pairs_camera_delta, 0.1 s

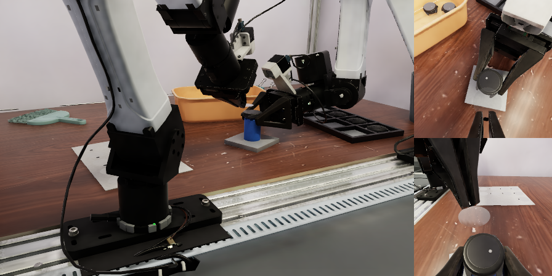R 98 -43 792, -86 31 -41, -50 -27 82, 39. L 63 -73 737, 36 48 80, 87 14 -47, 7. Camera 266, 0 -95 -32

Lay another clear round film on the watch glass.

R: rotation rx=+0.1 ry=+0.0 rz=+0.0 grip=-5 | L: position x=+14 y=-21 z=+13 rotation rx=+4.6 ry=+5.8 rz=+0.4 grip=-5
